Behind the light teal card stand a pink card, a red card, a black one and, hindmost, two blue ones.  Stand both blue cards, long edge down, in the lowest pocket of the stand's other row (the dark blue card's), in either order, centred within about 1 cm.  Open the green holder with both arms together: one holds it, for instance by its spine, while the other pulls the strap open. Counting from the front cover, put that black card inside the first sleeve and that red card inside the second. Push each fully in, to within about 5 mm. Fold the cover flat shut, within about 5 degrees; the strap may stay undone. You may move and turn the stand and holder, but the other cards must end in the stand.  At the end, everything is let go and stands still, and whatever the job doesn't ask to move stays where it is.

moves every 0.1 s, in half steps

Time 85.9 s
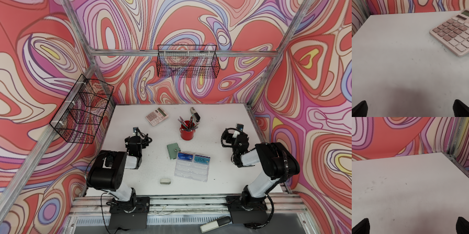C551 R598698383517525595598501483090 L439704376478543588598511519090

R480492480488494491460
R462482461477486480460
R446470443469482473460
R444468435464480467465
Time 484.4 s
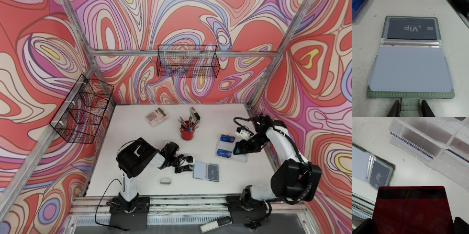C551 R591687336467594497591533526084 L528720328585551487486498401021

R449506494534456534500
R449506494534456534500
R451508495536456533500
R451508495537456535500
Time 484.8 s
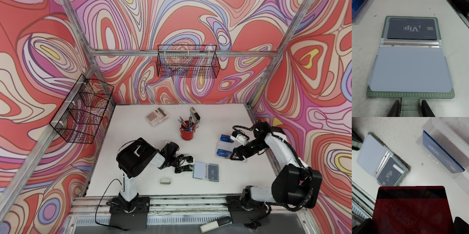C551 R585690332455589499579540547084 L528720328585551487486498401021

R452510494543458532500
R454508496547462532500
R455510497549464530500
R454508500552466531500
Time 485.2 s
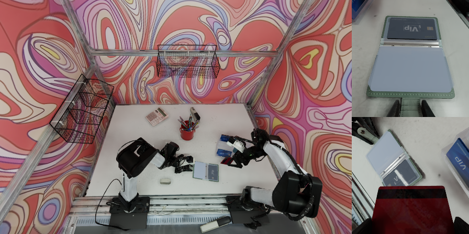C551 R580694328446584503566540564084 L528720328585551487486498401021

R456512502552466531500
R457512500552466531500
R457510500553466529500
R457510500553466529500
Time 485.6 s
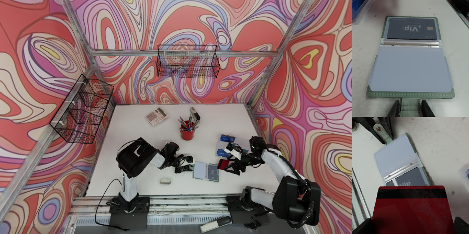C551 R574700324434575509548532582084 L528720328585551487486498401021

R457510500555468531500
R457510500555468531500
R459508499555468531500
R459506499555468531500
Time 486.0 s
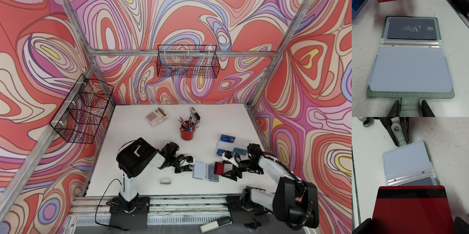C551 R569705321425565512532520593084 L528720328585551487486498401021

R463508501551470529500
R468508505544474527500
R475506507536480523500
R480502510529486518500
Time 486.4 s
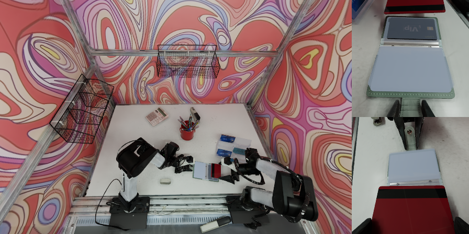C551 R566710320419557513520507598084 L528720328585551487486498401021

R485500509522492516500
R487502510515494513500
R488504507510496513500
R489504506507498512500
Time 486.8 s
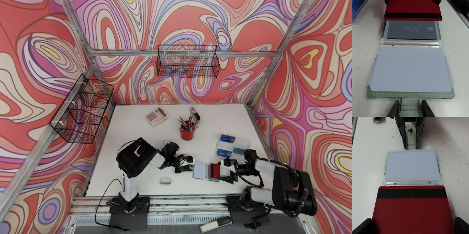C551 R565712320418555514518502598084 L528720328585551487486498401021

R488504504506498511500
R490498503506498511500
R491492505504498512500
R490490503503498510500
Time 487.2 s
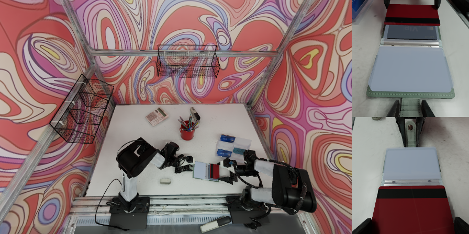C551 R565714320418555515518501598084 L528720328585551487486498401021

R490488503501498512500
R490488503503498510500
R491488502501498512500
R491488502503498510500
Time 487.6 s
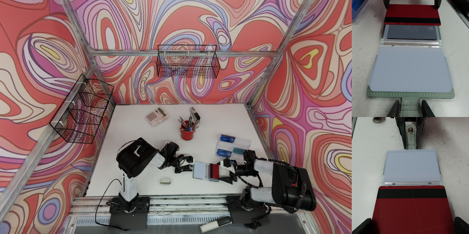C551 R564713320416553514517501598084 L528720328585551487486498401021

R494490502501500507500
R497492502
R500496503
hold
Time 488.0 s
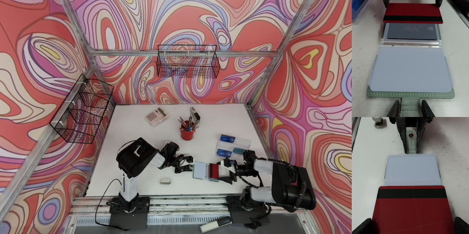C551 R564712321415550514517501598084 L528720328585551487486498401021

hold
hold
R495506504500494497500
R492512506502486496500
R489518509502482493500
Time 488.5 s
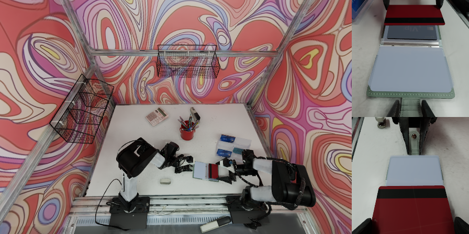C551 R562713321414550510513502599084 L528720328585551487486498401021

R491522512504482492500
R495518509505486491500
R499518508505490491500
R501520507504492489500
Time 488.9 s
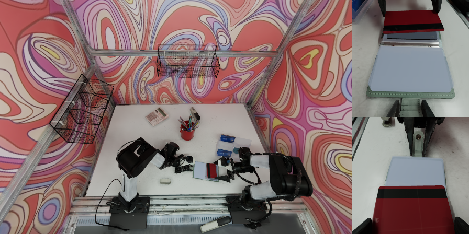C551 R560714322414550505506501600084 L528720328585551487486498401021

R501522504503494490500
R501522504500496490500
R502520506500498490500
R502518503500498490500
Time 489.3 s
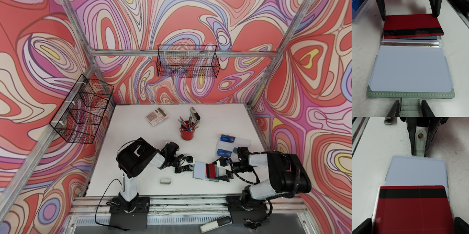C551 R559715322414551503503499600084 L528720328585551487486498401021

R504518505498500491500
R502518503498502491500
R502520503498502491500
R501520502497502492500
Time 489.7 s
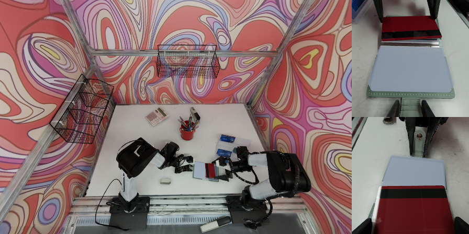C551 R559715323414551504503497600084 L528720328585551487486498401021

R502522499495502491500
R502522496494502492500
R502520493494502492500
R505520491494502492500
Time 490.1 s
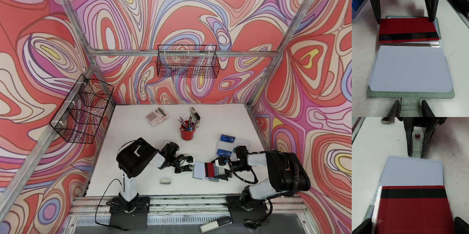C551 R558716324414551504503497600084 L528720328585551487486498401021

R505520491494502492500
R505520491494502492500
R505518491494502492500
R505516491494502492500
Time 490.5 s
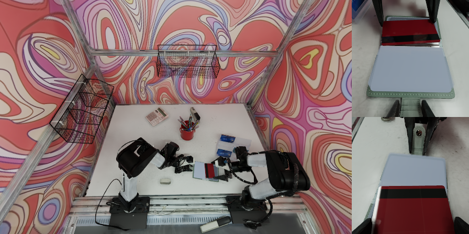C551 R558717323415552504503498600084 L528720328585551487486498401021

R505510496496502495500
R503506498
hold
hold
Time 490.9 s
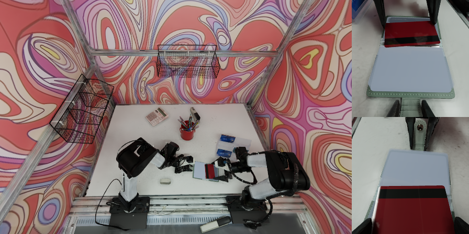C551 R559718322416554504504500600084 L528720328585551487486498401021

hold
hold
R498500501
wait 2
R497500502
R496502501
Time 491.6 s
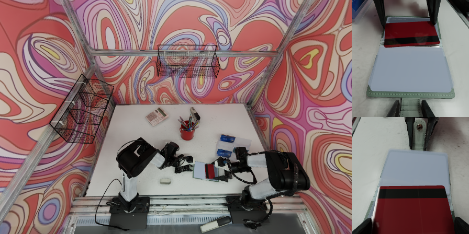C551 R559718323416554504504500600084 L528720328585551487486498401021

R496502501
R496502501
R496502501
R496502501
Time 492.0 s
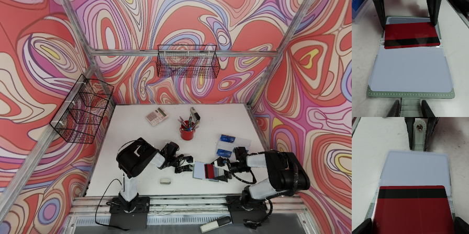C551 R558718323416554503504500600084 L528720328585551487486498401021

hold
hold
hold
hold
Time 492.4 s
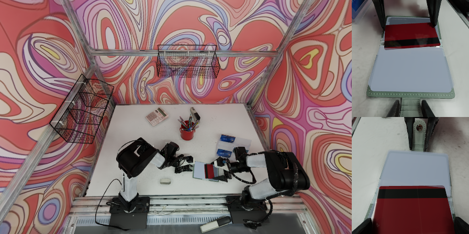C551 R558718323416554503504501600084 L528720328585551487486498401021

hold
R497500500
hold
hold
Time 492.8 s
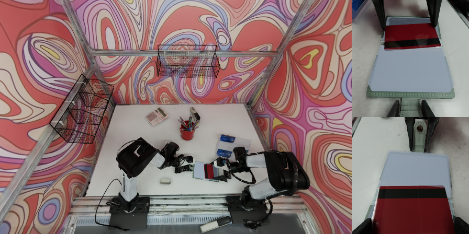C551 R557718323415553503504500600084 L528720328585551487486498401021

R497500500
hold
hold
hold
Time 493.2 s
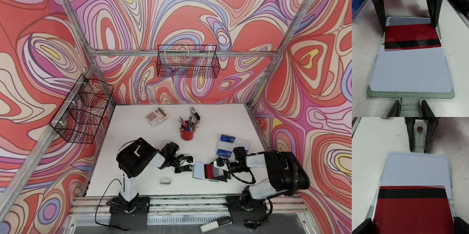C551 R557718323415553503504501600084 L528720328585551487486498401021

hold
hold
hold
R498500501
R498500501501498502500
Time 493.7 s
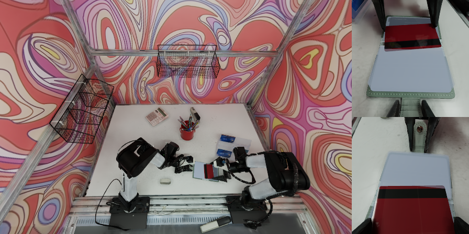C551 R557718323416553503504501600084 L528720328585551487486498401021

R497500502
R496500501
R496498501
R494498502
R494498502
R494498502
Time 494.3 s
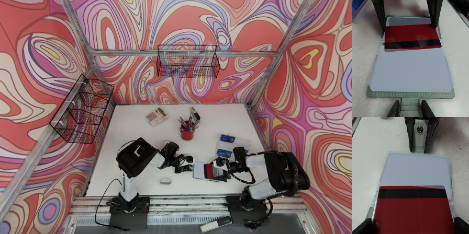C551 R557718323416554503504501600084 L528720328585551487486497401021

R496498501
R497498502
R497498502
R497498502
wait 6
R500496503
R497496502
R497496502
R497496502
R497496502
R497496502
R495496504
R495496504
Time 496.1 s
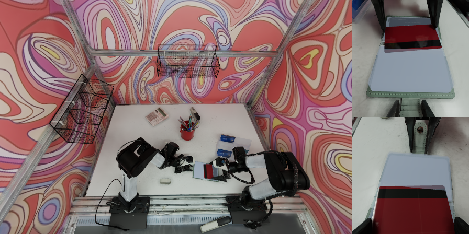C551 R556718323416554503504501600084 L528720328585551487487497401021

R495496504
R495496504
R497496502
R497496502
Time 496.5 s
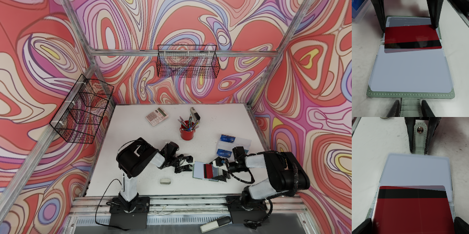C551 R556718323416554503504501600084 L527720328585551487487497401021

R497496502
R497496502
R497496502
R497496502
R498496501
R497496502501500504500
R496496501
R494496502
R494496502501502504500
R494496502
R493496501
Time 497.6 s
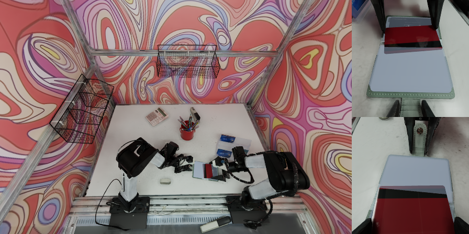C551 R556719323415553503504500600084 L527720328585551488487498401021

R493496501
R493496501501502504500
R494494502
R496494501
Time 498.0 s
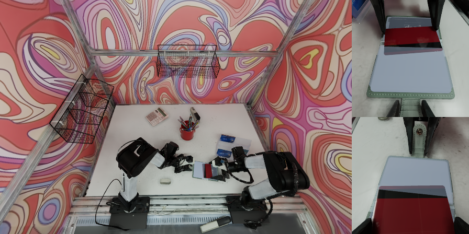C551 R555719323415553504505500600084 L527720328585551488487498401021

R496494501
R496494501
R496494501
R496494501
R496494501
R496494501
R496494501
R496494501
R496494501501504504500
R496492501501504504500
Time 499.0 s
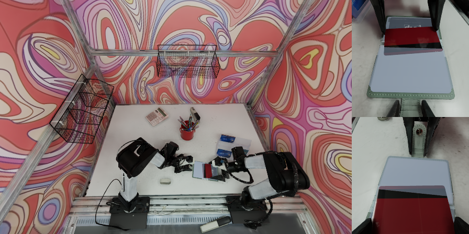C551 R555719323415553504505500600084 L527720328585551488487498401021

R494492499501504504500
R494490502499504506500
R493490501499504506500
R491490502499504506500
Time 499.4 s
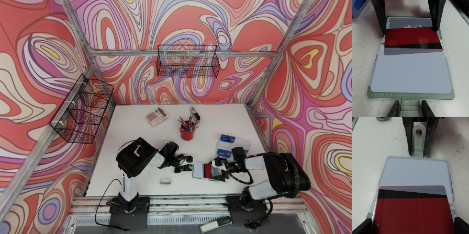C551 R555719323415553505506500600084 L527720329585551488487498401021

R490490500499504506500
R490492500499504506500 L502500496
R490492500499504506500 L503498498
R492492499501504504500 L502498496
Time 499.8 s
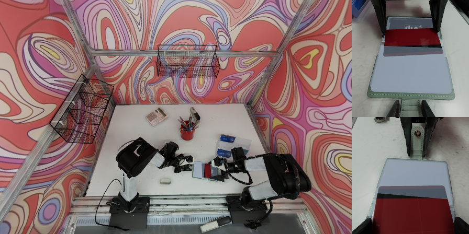C551 R554719324415552507508500600084 L527720329585551488487498401021

R492492499501504504500 L503500498
R492492499 L503500498
R490492497501504504500 L503498498
R490492497 L503498498
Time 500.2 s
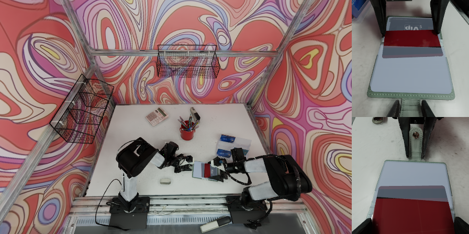C551 R553719324415552509510500600084 L527720329585551488487498401021

R493492498 L503500498
R493492498498502504500 L503500498
R495492496 L503498498
R496492498
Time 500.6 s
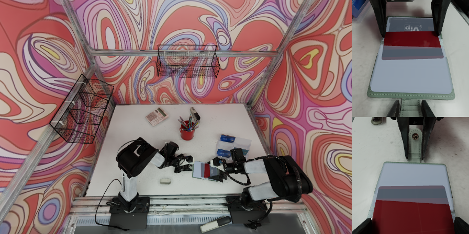C551 R552719324415552509511500599084 L527720329585551488487498401021

R498492497
R498492497
R498492497
R497494500
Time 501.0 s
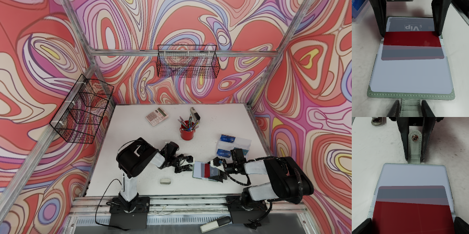C551 R552718323415552509511500599084 L528720328585552488487498401021

R497494500
R497496500
R497496500
R497496500
R497496500
